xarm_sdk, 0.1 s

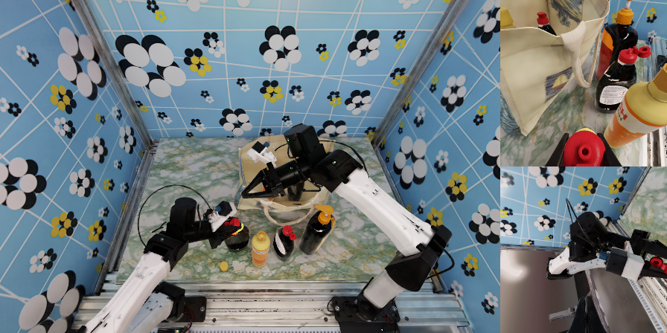R 206 70 383, -28 91 -31, 28 -23 -93, 0. L 209 109 193, 35 -84 -42, -92 -39 2, 26. Camera -112 63 898, 62 0 -79, 0 -100 0
right.set_servo_cartesian([206.0, 69.9, 383.1, -108.5, -10.6, 20.9])
right.set_gripper_position(0)
left.set_servo_cartesian([208.8, 108.5, 193.3, 177.0, -65.4, -64.2])
left.set_gripper_position(243)

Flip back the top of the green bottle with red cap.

right.set_servo_cartesian([206.0, 69.9, 383.1, -108.5, -10.6, 20.8])
left.set_servo_cartesian([208.8, 108.2, 189.5, 178.2, -65.2, -65.5])
left.set_gripper_position(0)
